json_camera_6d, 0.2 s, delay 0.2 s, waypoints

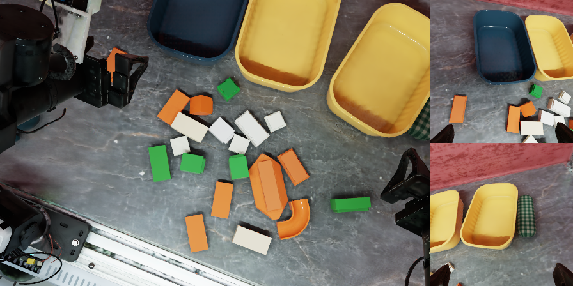R 302 42 524, 27 -72 63, 89 44 12, 95. L -145 -129 560, 45 -47 76, 88 37 -29, 95. Camera 743, 2 -15 -99
{"right": {"position": [0.302, 0.042, 0.524], "rotation": [0.365, -0.533, -0.764, 0.891, 0.437, 0.120], "gripper": 0.095}, "left": {"position": [-0.145, -0.129, 0.560], "rotation": [0.148, -0.803, -0.577, 0.881, 0.372, -0.292], "gripper": 0.095}}

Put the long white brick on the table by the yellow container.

{"right": {"position": [0.211, 0.094, 0.492], "rotation": [0.403, -0.811, -0.425, 0.905, 0.422, 0.051], "gripper": 0.095}, "left": {"position": [-0.134, -0.032, 0.501], "rotation": [0.287, -0.909, -0.303, 0.939, 0.329, -0.096], "gripper": 0.095}}
